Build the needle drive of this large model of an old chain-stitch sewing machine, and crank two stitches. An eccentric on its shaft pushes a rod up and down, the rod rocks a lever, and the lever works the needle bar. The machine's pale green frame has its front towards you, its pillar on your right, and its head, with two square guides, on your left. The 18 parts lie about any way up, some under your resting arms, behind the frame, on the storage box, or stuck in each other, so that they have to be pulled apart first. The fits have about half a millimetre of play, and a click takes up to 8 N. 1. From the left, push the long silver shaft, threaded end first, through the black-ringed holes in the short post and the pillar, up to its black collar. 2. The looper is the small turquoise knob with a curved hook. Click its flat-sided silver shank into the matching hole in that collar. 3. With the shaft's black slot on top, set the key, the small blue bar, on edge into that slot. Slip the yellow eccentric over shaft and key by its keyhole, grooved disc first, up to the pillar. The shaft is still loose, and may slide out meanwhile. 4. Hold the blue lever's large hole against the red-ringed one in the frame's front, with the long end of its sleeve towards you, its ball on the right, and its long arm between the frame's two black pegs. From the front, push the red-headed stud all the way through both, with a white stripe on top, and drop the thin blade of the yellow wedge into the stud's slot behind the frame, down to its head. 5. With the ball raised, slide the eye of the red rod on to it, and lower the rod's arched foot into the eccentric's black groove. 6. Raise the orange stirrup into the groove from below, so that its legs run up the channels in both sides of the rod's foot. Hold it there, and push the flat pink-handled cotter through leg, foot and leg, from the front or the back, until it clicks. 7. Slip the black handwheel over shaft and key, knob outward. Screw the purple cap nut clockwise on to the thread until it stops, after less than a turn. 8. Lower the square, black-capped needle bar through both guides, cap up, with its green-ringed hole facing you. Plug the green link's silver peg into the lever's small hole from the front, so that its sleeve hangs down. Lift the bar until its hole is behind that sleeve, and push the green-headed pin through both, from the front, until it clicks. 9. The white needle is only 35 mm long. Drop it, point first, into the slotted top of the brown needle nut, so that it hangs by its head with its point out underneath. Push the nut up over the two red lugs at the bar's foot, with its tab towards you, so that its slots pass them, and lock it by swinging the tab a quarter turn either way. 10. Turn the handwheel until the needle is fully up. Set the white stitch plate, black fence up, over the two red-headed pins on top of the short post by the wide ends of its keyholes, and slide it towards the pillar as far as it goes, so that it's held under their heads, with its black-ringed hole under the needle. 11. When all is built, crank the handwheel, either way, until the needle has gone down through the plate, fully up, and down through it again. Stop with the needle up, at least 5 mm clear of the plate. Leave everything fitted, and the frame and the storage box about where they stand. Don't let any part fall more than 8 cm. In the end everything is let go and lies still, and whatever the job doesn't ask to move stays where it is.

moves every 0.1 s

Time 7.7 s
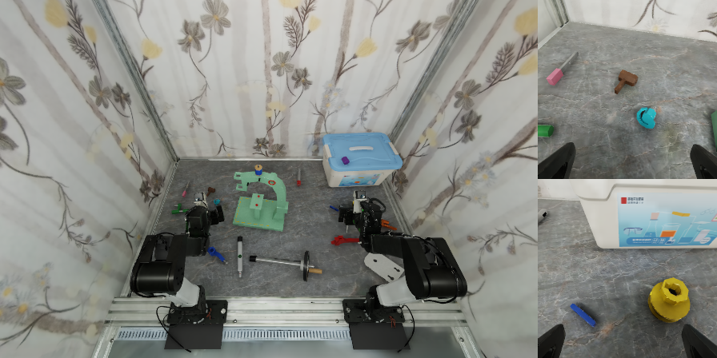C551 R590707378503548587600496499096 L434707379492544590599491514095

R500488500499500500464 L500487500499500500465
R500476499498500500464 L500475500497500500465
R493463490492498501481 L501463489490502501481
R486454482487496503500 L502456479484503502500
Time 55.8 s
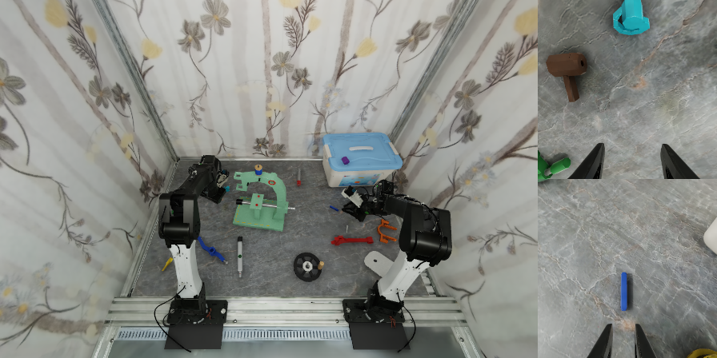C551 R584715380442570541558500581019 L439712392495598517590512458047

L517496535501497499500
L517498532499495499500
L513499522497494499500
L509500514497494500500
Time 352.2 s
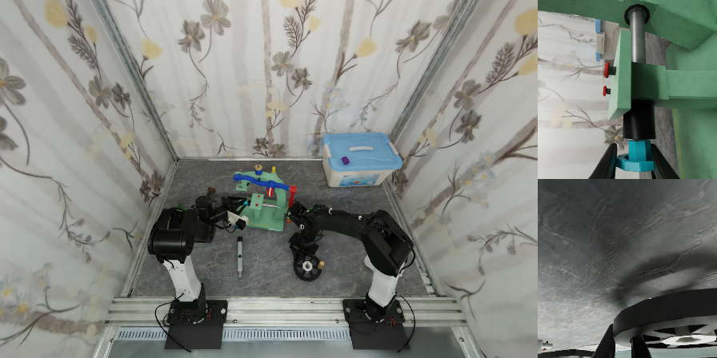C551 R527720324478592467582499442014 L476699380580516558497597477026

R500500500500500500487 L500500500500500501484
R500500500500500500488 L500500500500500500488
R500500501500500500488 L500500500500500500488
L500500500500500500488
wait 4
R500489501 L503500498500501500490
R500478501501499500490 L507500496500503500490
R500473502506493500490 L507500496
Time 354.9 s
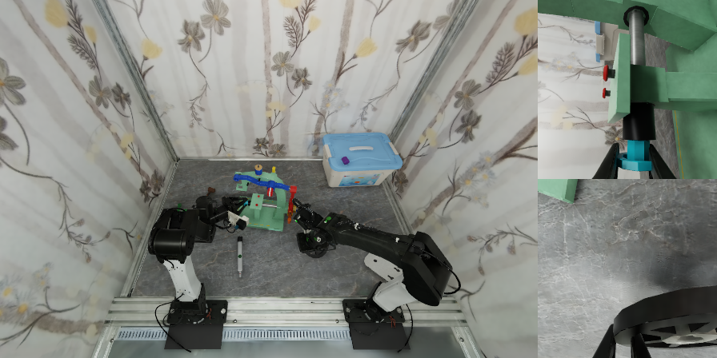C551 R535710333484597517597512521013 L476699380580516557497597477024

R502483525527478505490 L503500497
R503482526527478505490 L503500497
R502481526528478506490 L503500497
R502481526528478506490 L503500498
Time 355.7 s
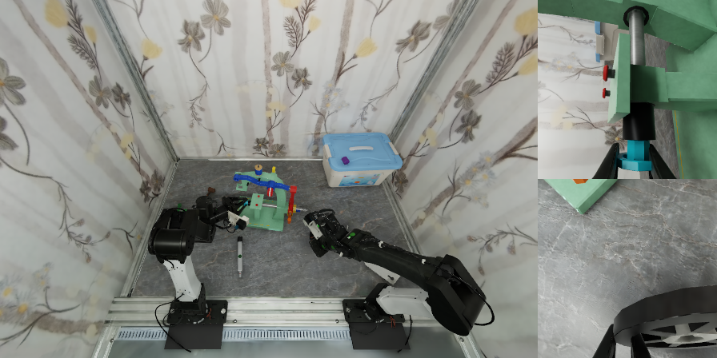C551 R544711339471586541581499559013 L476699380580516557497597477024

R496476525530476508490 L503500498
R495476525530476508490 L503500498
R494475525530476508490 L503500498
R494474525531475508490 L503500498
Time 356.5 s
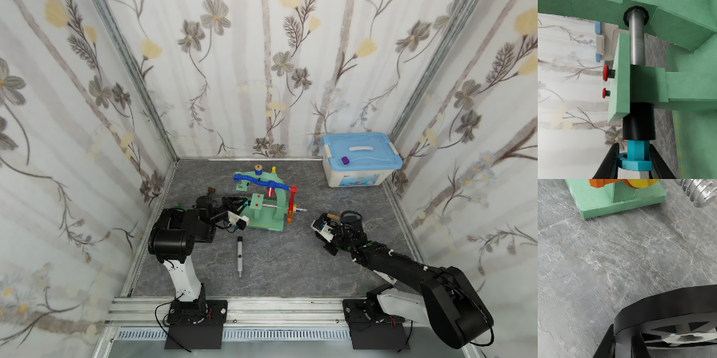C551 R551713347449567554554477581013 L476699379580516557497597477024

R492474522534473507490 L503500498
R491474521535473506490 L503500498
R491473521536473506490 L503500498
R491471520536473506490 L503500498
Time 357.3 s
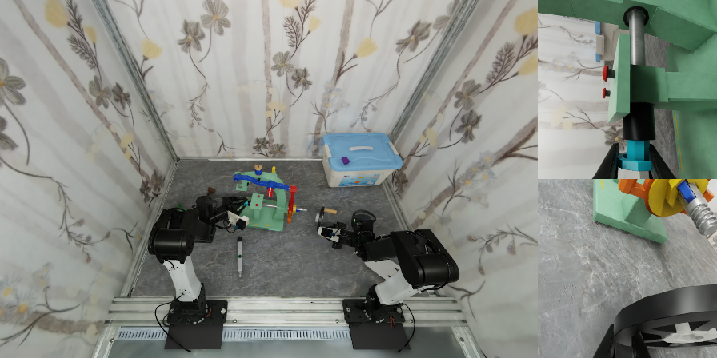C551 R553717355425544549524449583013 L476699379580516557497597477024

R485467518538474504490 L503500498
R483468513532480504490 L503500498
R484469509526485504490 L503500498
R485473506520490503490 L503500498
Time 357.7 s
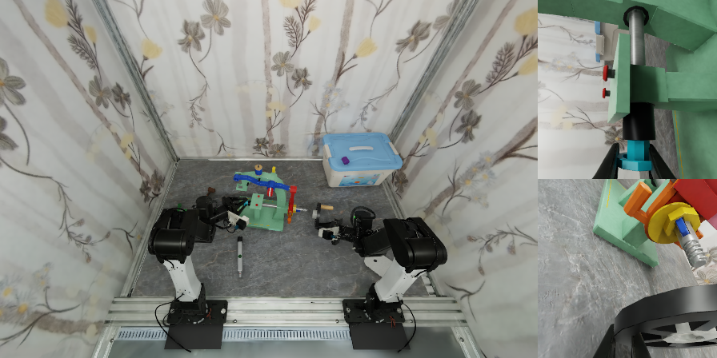C551 R550714358417534545513434574013 L476699379580516557497597477024

R485476506516493503490 L503500498
R484478506513494503490 L503500498
R487480507512495503490 L503500498
R491481508511497502490 L503500497
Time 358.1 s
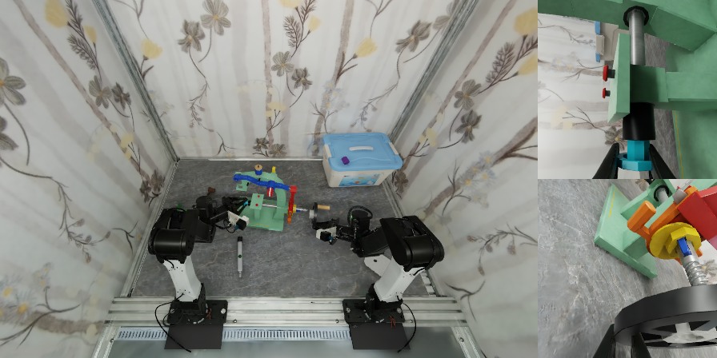C551 R547713358415532542510431571013 L476699379580516557497597477024

R494482508510498502490 L503500498
R496482508509498502490 L503500498
R496482508509498503490 L503500497
R497483508509498503490 L503500498
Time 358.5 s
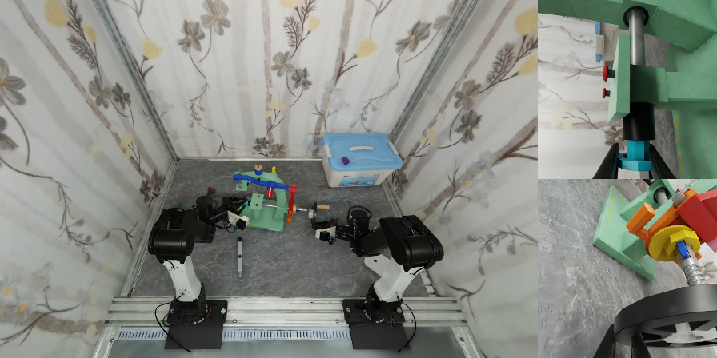C551 R546713358415531542510430570013 L476699379580516557497597477024

R497483507508498502490 L503500498
R497485505507498502490 L503500498
R497488503505498502490 L503500498
R498491500504498502490 L503500498
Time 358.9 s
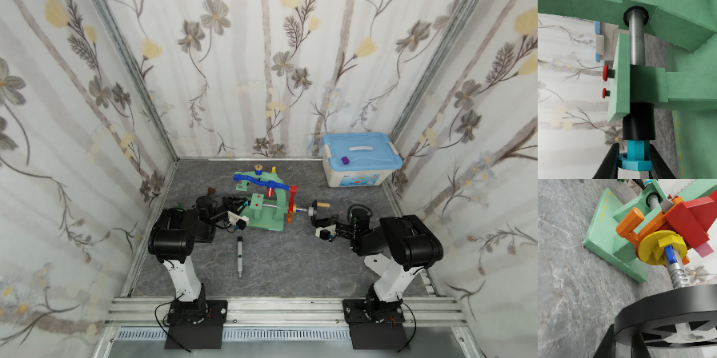C551 R546710360414528543510426567013 L476699379580516557497597477024

R498494499 L503500498
R499496499 L503500498
R500498500 L503500498
L503500498
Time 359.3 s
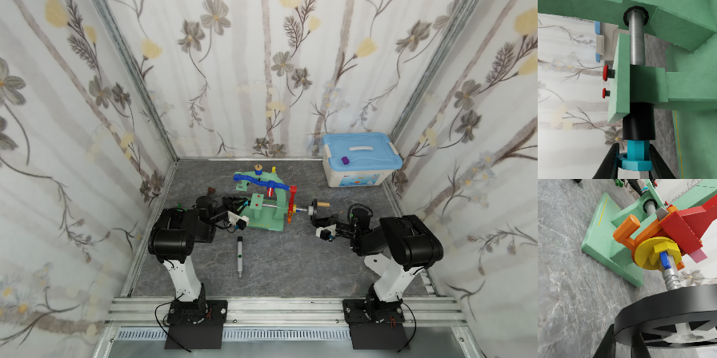C551 R545709360413526543510425565013 L476699379580516557497597477024

L503500498
R499499500499501500490 L503500498
R498499501 L503500498
R496500501 L503500498
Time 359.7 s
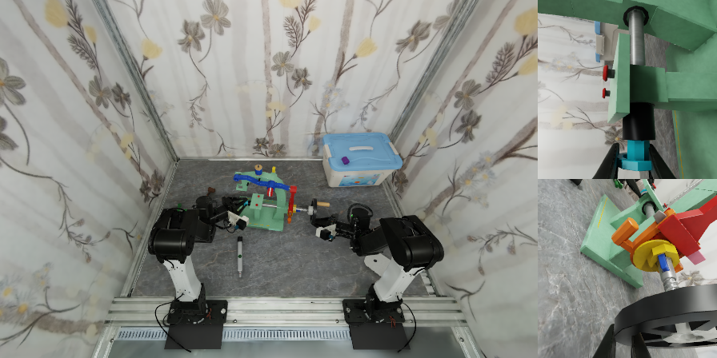C551 R545708360413525542510425566013 L476699379580516557497597477024

R496502501 L503500498
R497502502 L503500498
R498502504 L503500498
R497502504 L503500498
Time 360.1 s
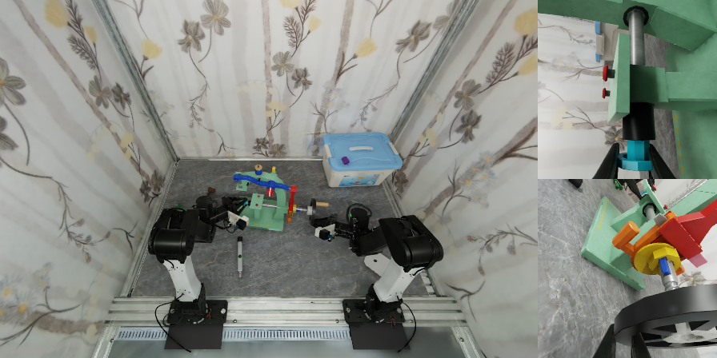C551 R544708359413526542510426566013 L476699379580516557497597477024

R496502503 L503500498
R496502503 L503500498
R497501503 L503500498
R498501502 L503500498
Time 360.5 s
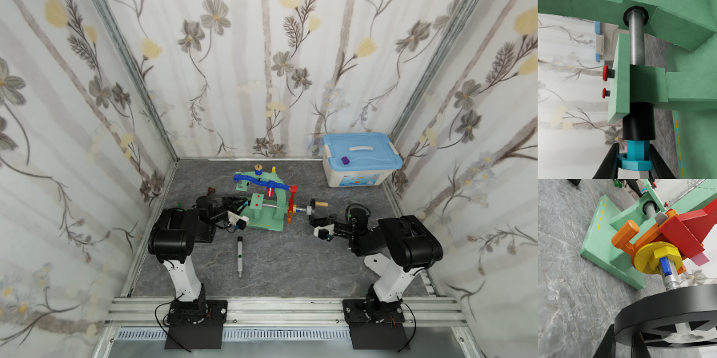C551 R543709360414526543511426567013 L476699379580516557497597477024

R498501502 L503500498
R498501502 L503500498
R499501502 L503500498
R499501502 L503500497
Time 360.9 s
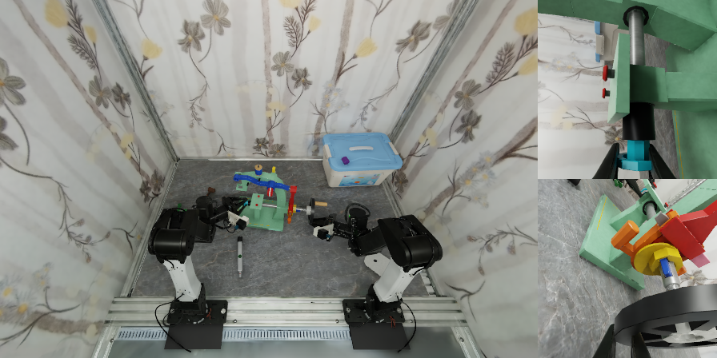C551 R543708360414526543510426566013 L476699379580516557497597477024

L503500498
L503500498
L503500497
L503500498
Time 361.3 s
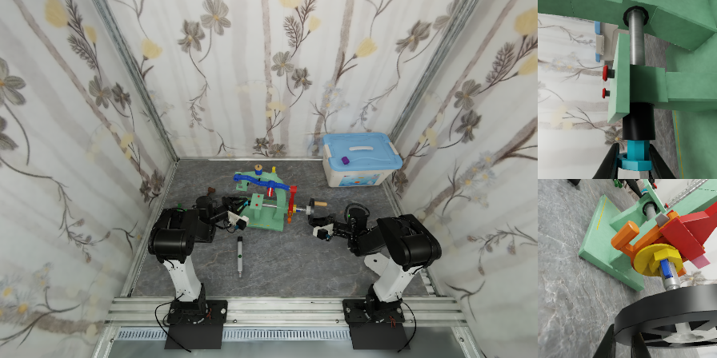C551 R543709360413526543510426566013 L476699379580516557497597477024

L503500498
L503500498
R498501501499501500490 L503500498
R495502501498501501490 L503500498
R493501501497501501490 L503500498
R493500501496501501490 L503500498
R494500501496502501490 L503500498
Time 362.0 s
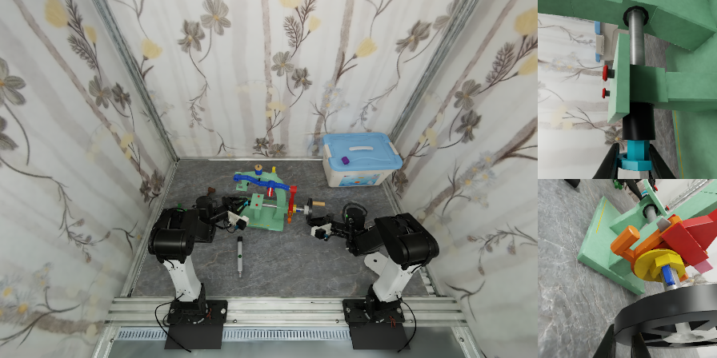C551 R540709360413526542510426566013 L476699379580516557497597477024

R494500501496501501490 L503500498
R495500501497501501490 L503500498
R495500501 L503500498
R495500501 L503500498
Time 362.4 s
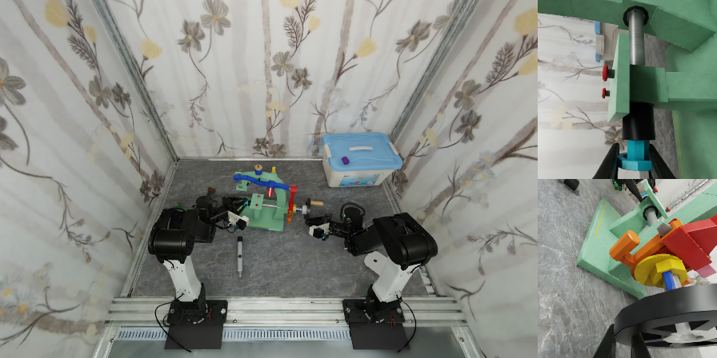C551 R539708360413526542511427567013 L476699379580516557497597477024

R495500501 L503500498
R497501500 L503500498
L503500498
L503500498
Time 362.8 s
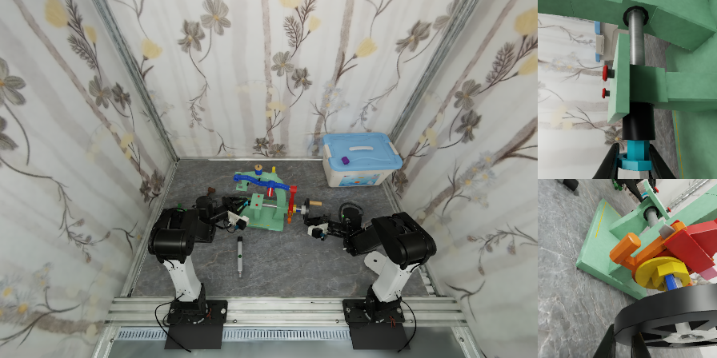C551 R538709360413526542511427568013 L476699379580516557497597477024

L503500498
L503500498
L503500498
L503500498
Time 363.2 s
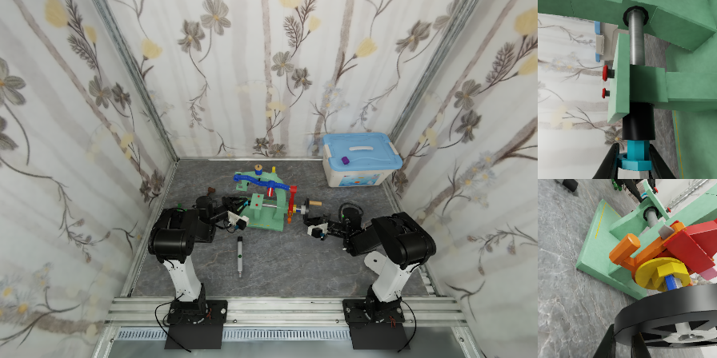C551 R537709360413526542511428568013 L476699379580516557497597477024

L503500498
L503500498
L503500498
L503500498
L503500498
L503500498
R499500501 L503500498
R498500501 L503500498
R496500502 L503500498
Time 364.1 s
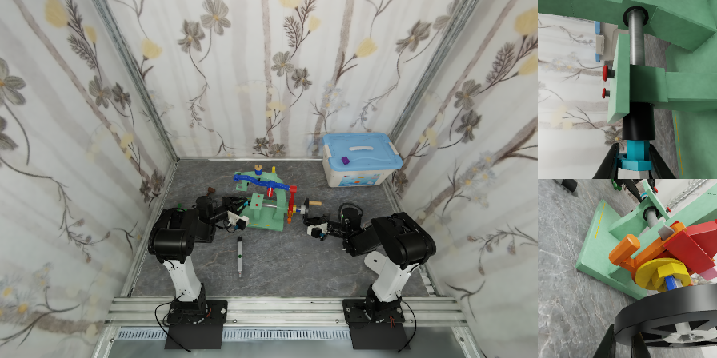C551 R537709361413526542512428568013 L476699379580516557497597477024

R495500502 L503500498
R494500502 L503500498
R493500503 L503500498
R492500503 L503500498
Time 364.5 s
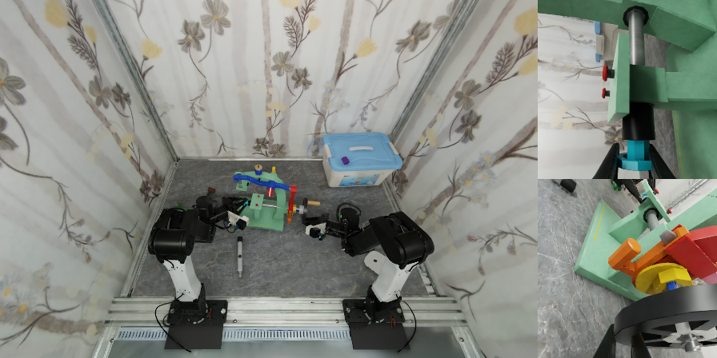C551 R535709361413526543512428568013 L476699379580516557497597477024

R491500503 L503500498
R491500502 L503500498
R492500502499500499490 L503500498
R493499501499499499490 L503500498
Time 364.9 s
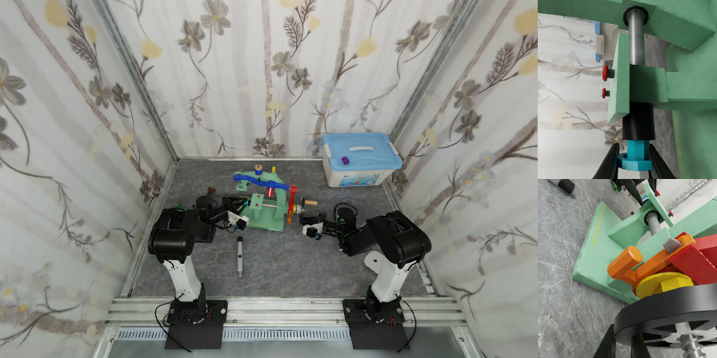C551 R533709361413526543511427568013 L476699379580516557497597477024

R495499499499498500490 L503500498
R496499499 L503500498
R496498498500497500490 L503500498
R498499499499498500490 L503500498
R500500501499499500490 L502500498
L503500498
L503500498
L503500498
L503500498
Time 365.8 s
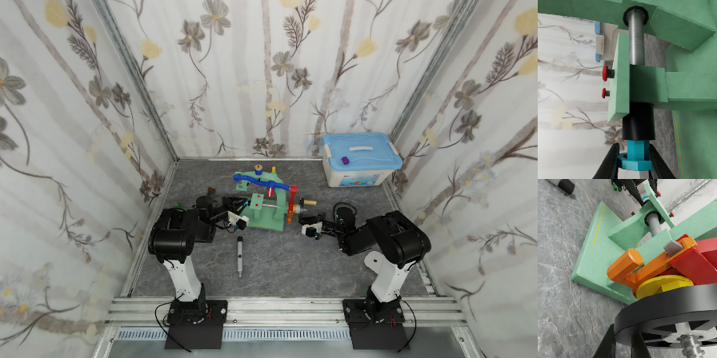C551 R532709361413527542511428568013 L476699379580516557497597477024

L503500498
L503500498
L503500498
L503500498
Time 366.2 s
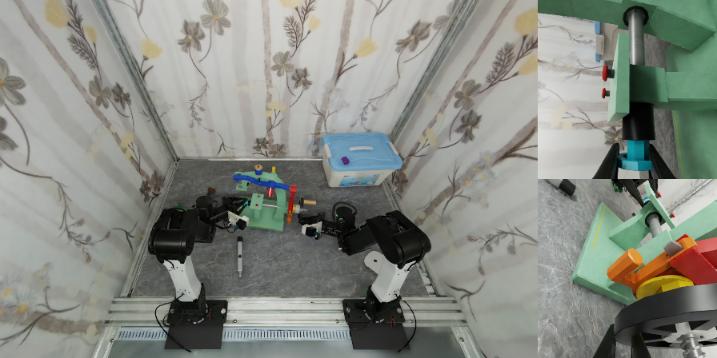C551 R532709361413527541511428569013 L476699379580516557497597477024

L503500498
L503500498
L503500498
L503500498
L503500498
R500500500500500500514 L503500498
R500500500500500500508 L503500498
R500500500500500500506 L503500498
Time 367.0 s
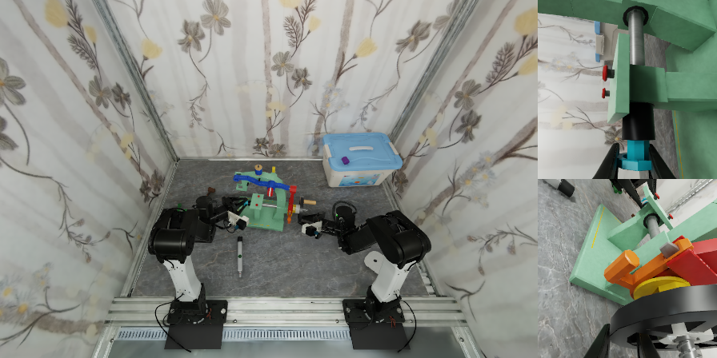C551 R532708362413526541511428568022 L476699379580516557497597477024

R501502498 L503500498
R501503498 L503500498
R501503498 L503500498
R501503498 L503500498
R501503498 L503500498
R501503498 L503500498
R501502498 L503500498
R500502498 L503500498
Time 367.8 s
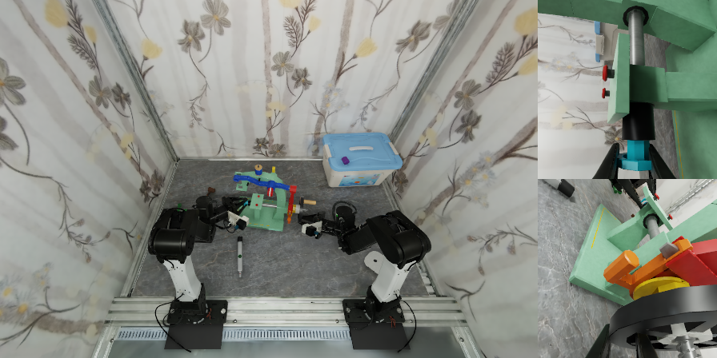C551 R532708362413526541511428568021 L476699379580516557497597477024

R500503498 L503500498
R501502499 L503500498
R501502499 L503500498
L503500498
L503500498
L503500498
L503500498
L503500498
L503500498
R511497495 L503500498
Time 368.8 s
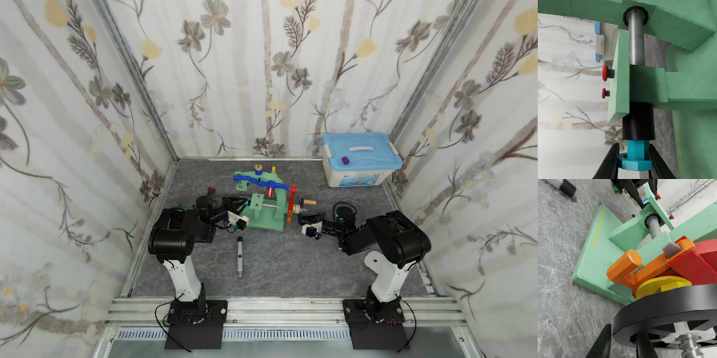C551 R532708361413526541511428569021 L476699379580516557497597477024

R522494490 L503500498
R533486492497506502523 L503500498
R537478498494511505523 L503500498
R524482499495508505513 L503500498
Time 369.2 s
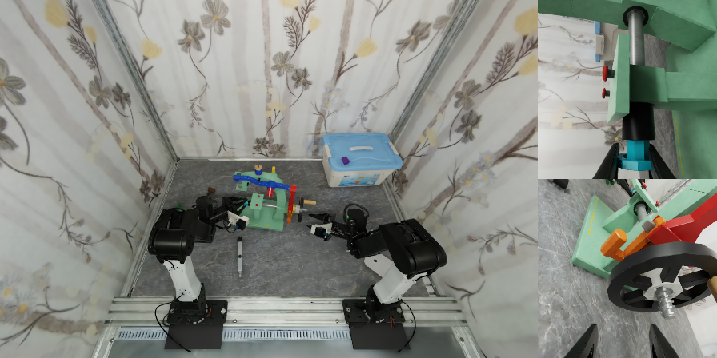C551 R543705360417526549518429568043 L476699379580516557497597477024

R520484509491510506500 L503500498
R519486518487512508500 L503500498
R517487519488511508500 L503500498
R520480528490514509500 L503500498
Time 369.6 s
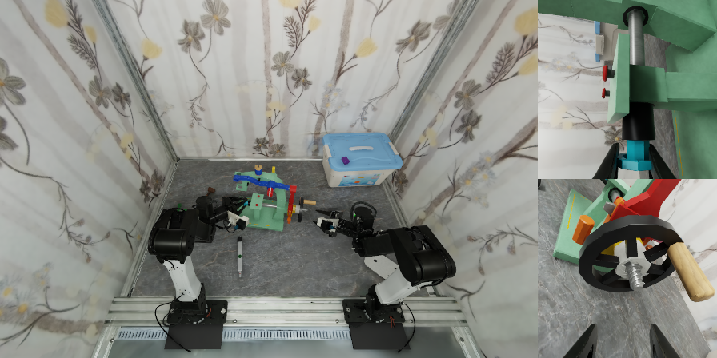C551 R548702364421526555529437572043 L476699379580516557497597477024

R521478532490516510500 L503500498
R519479529492515509500 L503500498
R521476531492516510500 L503500498
R524475532491517511500 L503500498
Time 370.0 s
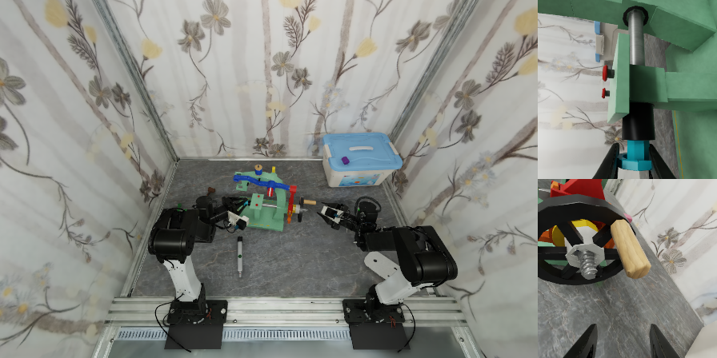C551 R554698371427525564544446572043 L476699379580516557497597477024

R522477528493515510500 L503500498
R524474530493516511500 L503500498
R526474530492517512500 L503500498
R522476527494515510500 L503500498
